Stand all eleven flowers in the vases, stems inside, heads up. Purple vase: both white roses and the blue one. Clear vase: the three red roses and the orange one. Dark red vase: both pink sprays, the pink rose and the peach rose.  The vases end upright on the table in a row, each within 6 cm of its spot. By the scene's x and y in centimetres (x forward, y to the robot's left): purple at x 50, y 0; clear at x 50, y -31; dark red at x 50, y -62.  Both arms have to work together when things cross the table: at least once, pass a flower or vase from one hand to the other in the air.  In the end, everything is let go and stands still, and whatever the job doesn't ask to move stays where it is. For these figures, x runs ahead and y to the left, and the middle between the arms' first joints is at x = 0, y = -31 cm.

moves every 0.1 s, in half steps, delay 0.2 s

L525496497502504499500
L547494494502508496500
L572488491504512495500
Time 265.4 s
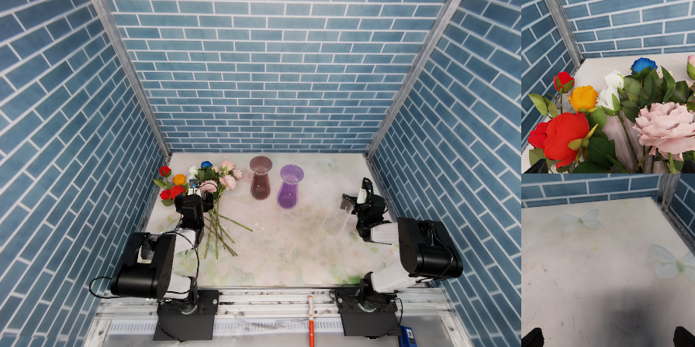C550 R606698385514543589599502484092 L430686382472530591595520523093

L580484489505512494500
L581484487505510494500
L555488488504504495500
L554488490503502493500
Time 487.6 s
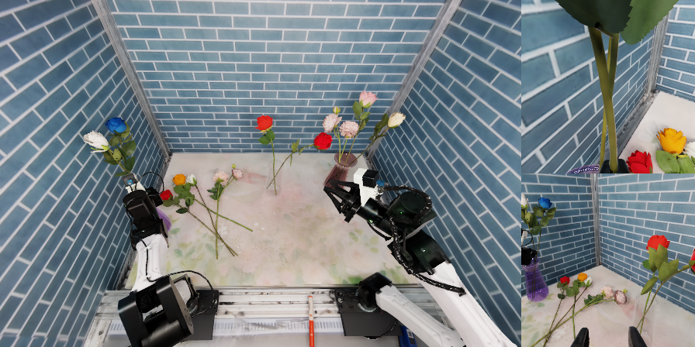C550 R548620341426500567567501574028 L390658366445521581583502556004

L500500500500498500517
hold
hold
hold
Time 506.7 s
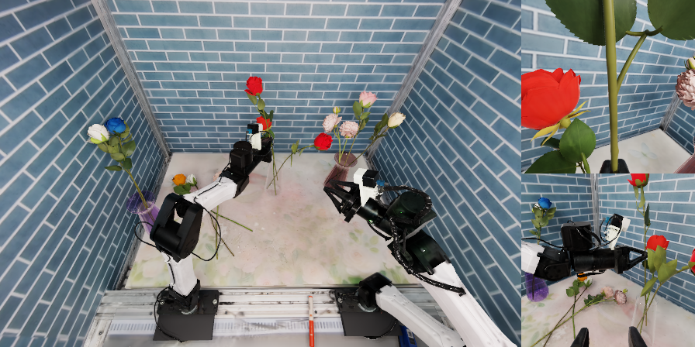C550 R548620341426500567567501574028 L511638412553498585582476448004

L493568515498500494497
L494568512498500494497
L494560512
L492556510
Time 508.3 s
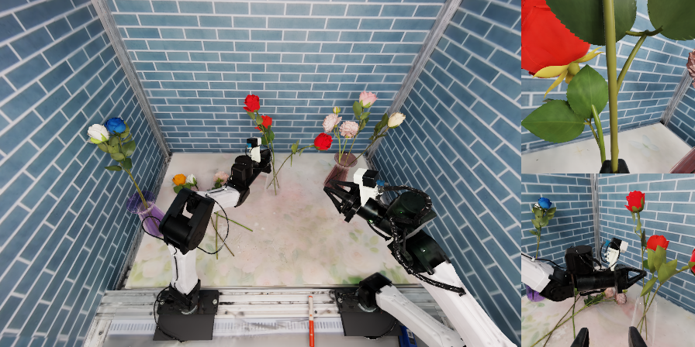C550 R548620341426500567567501574028 L511652413553497585581473448004

L493536507
L493524505
L497506502
L497498502
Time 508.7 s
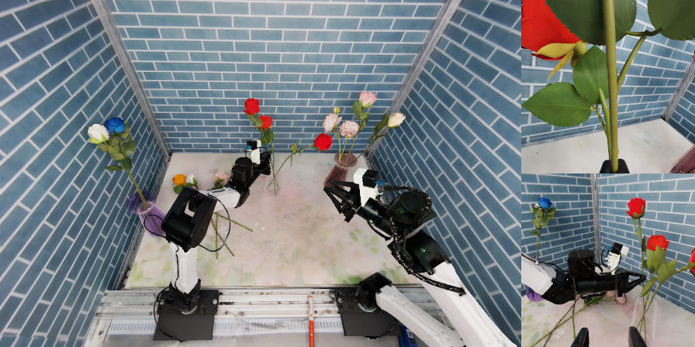C550 R548620341426500567567501574028 L511657413553499585581471448004

L497498502
hold
hold
L498502501501498502523
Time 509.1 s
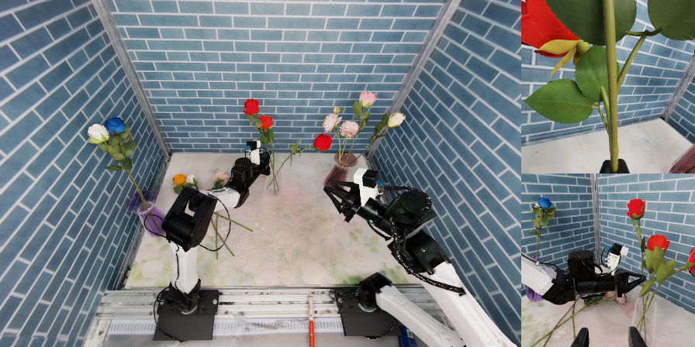C550 R548620341426500567567501574028 L511657414554498584581471448004

L498500501501498502523
L498500501501498502517
hold
hold
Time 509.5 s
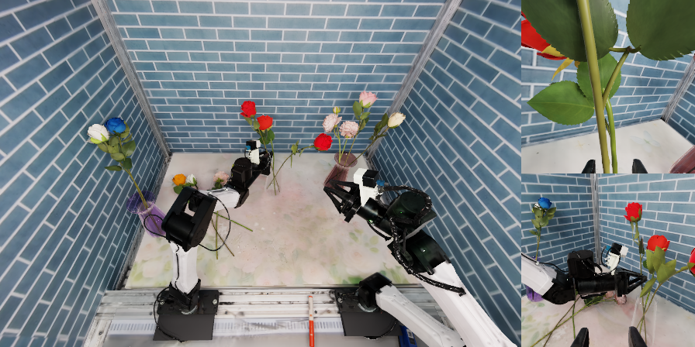C550 R548620341426500567567501574028 L510657414553498585581471448026

hold
L491502480
L479500459
L462494439496500501500
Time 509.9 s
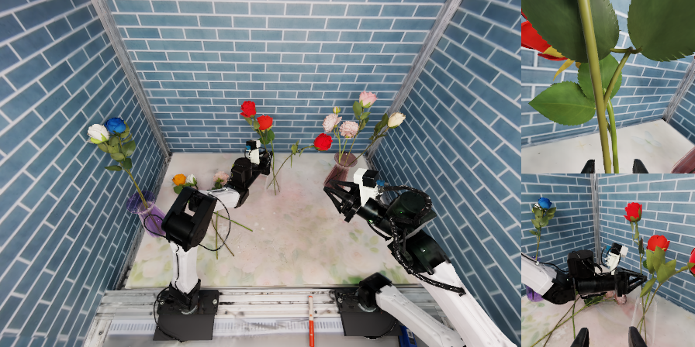C550 R548620341426500567567501574028 L510657414553498585581472449026

L451462427
L446440423504498495500
L461448444504500495500
L456476455487494499500
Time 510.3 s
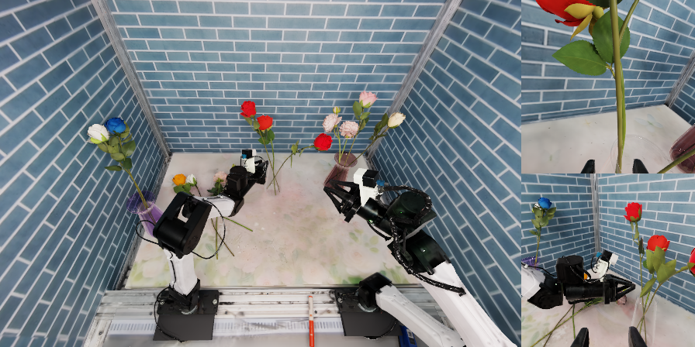C550 R548620341426500567567501574028 L504662405552504585582471451026

L445504460468490503500
L435524460453486506500
L433528464447482505500
L437544468441482507500
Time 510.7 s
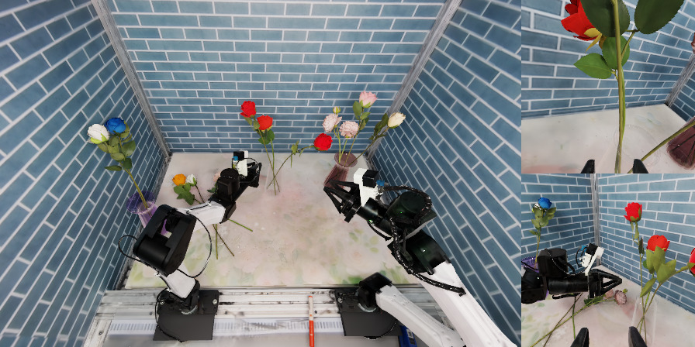C550 R548620341426500567567501574028 L497658398550508586584470455026

L438554470438482509500
L438544470438480509500
L437532466441480507500
L437526461441480507500
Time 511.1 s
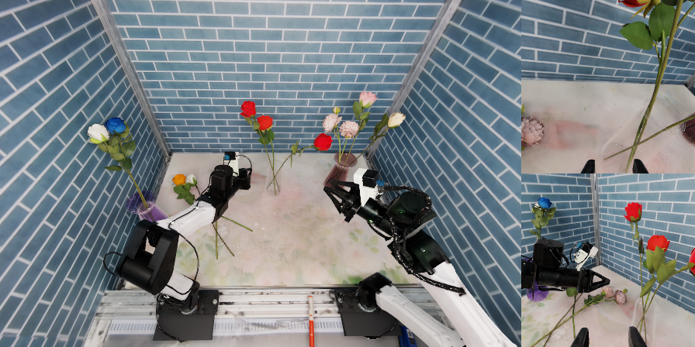C550 R548620341426500567567501574028 L487664394541532586589465471026

L434530458441478507500
L435530455441478507500
L435532452441478507500
L435534452441478507500
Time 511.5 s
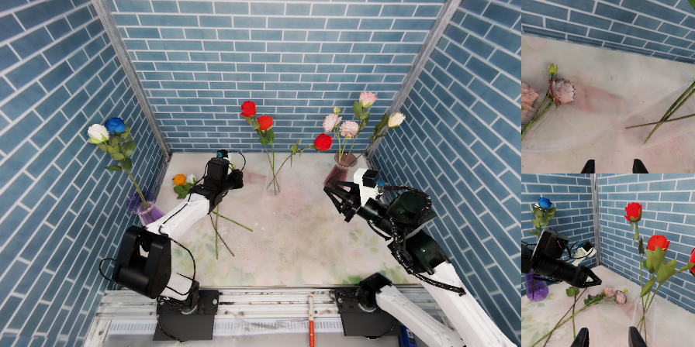C550 R548620341426500567567501574028 L478668391531555578592463489026

L435538452440480508500
L436544450438480509500
L438544446437480507500
L440538442437480507500
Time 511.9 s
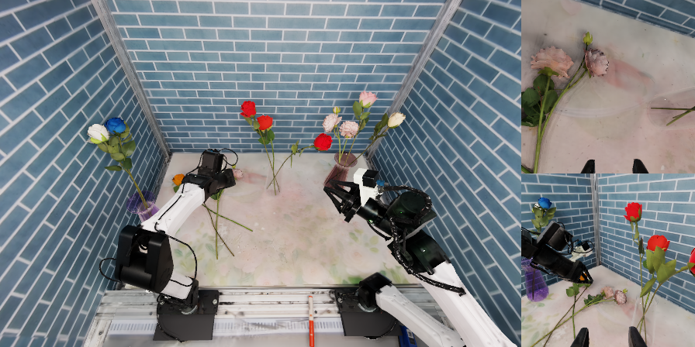C550 R548620341426500567567501574028 L468672388521573565594467507026

L440536442437480507500
L441534439437480507500
L439532437437478507500
L440536435437478507500
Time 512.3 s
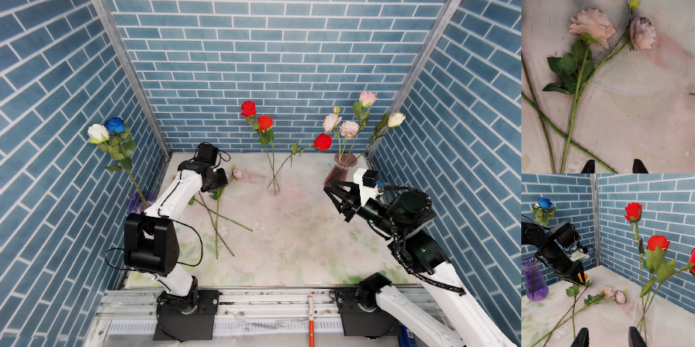C550 R548620341426500567567501574028 L458678385512589545594476524026

L440540435438478509500
L448552436445480509500
L460554442454484508500
L472548449465488505500
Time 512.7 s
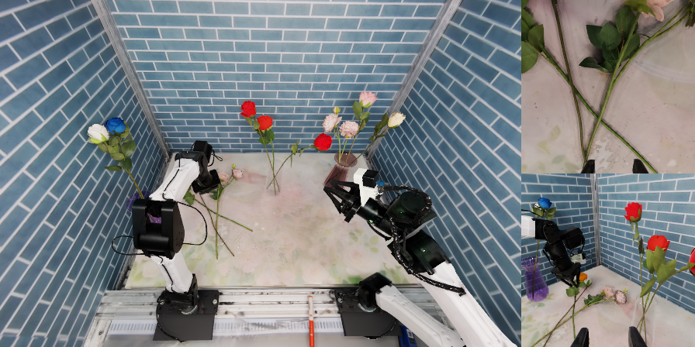C550 R548620341426500567567501574028 L449685381505598521592487538026

L478538457472490505500
L483530461476490504500
L487528463479492505500
L490526465482492503500
